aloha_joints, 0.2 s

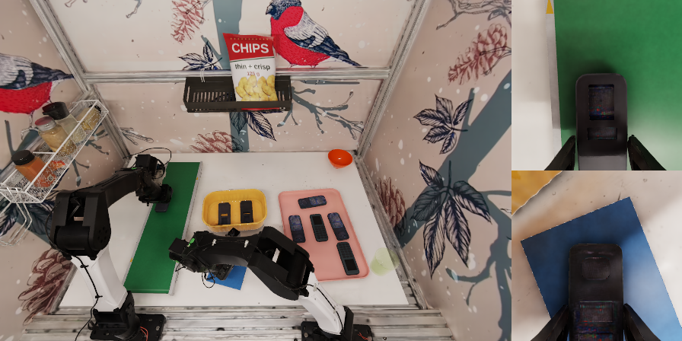R joints 71 126 92 -61 25 104, 197 41 24, 35 -21 -91, -55 -84 -2, 46. L joints 3 109 76 -37 1 1, 426 319 60, 33 1 -94, 3 -100 0, 46. Camera -131 -86 847, 68 4 -74, 4 -100 -1
[0.051, 1.900, 1.333, -0.653, 0.025, 0.013, 0.52, 1.245, 2.193, 1.609, -1.069, 0.431, 1.814, 0.52]

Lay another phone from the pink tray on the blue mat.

[0.051, 1.900, 1.333, -0.653, 0.025, 0.012, 0.40, 1.242, 2.188, 1.598, -1.074, 0.437, 1.807, 0.40]
